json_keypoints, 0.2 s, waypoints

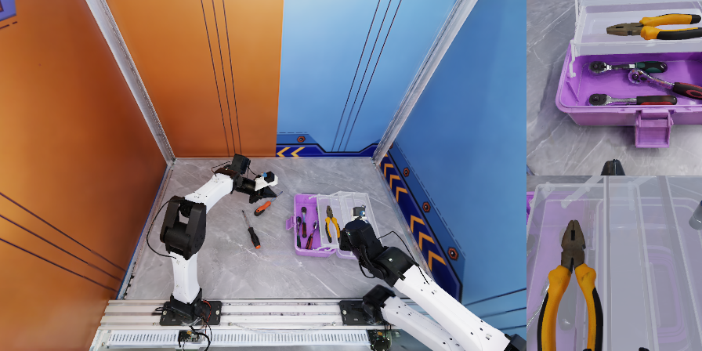R 232 -251 150, 75 -8 -66, -10 -99 1, 27. L 380 20 171, -3 -87 -49, -100 7 -6, 0. Camera -126 57 880, 65 0 -76, 0 -100 0
{"right": {"points": [142.2, -241.3, 228.7, 234.6, -228.0, 149.8, 229.9, -274.5, 150.2]}, "left": {"points": [382.9, 124.7, 229.1, 369.7, 20.6, 170.0, 389.6, 19.3, 171.3]}}

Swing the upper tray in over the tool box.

{"right": {"points": [150.3, -237.7, 212.4, 244.2, -221.1, 135.9, 240.6, -267.5, 135.6]}, "left": {"points": [380.1, 128.4, 215.1, 362.3, 24.2, 157.4, 382.2, 22.7, 157.5]}}
